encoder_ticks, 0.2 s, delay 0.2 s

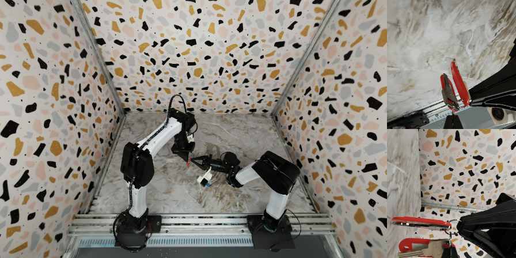R joints 42 107 32 76 -35 -98, 257 55 153, 23 97 0, -14 3 99, 2. L joints -32 110 104 -92 17 -13, 254 90 172, -27 -19 -95, -26 -93 26, 2. Camera -144 77 874, 64 -3 -76, -1 -100 3
2523,3269,2413,2908,1654,935,2,1683,3305,3232,1004,2245,1895,2

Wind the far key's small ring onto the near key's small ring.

2531,3226,2407,2788,1677,969,0,1684,3303,3232,1002,2240,1890,0
